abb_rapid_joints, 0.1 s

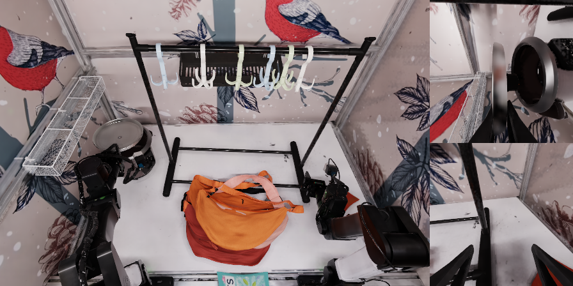R joints -2 87 13 60 11 2, 360 -345 98, 95 -21 -25, -21 -98 0, 90. L joints 23 69 37 23 18 93, 386 410 252, 99 10 -14, -14 -1 -99, 14. Camera -131 62 882, 65 0 -76, -1 -100 -1
T_ROB_R: MoveAbsJ [-2.2,87.5,12.5,60.0,10.5,1.6], vmax, fine, tool0;
T_ROB_R: g_MoveTo 90.0;
T_ROB_L: MoveAbsJ [23.3,68.7,37.4,23.1,17.6,92.5], vmax, fine, tool0;
T_ROB_L: g_MoveTo 14.2;

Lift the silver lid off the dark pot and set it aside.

T_ROB_L: MoveAbsJ [21.0,61.9,39.7,10.7,8.9,91.0], vmax, fine, tool0;
T_ROB_L: g_MoveTo 0.0;
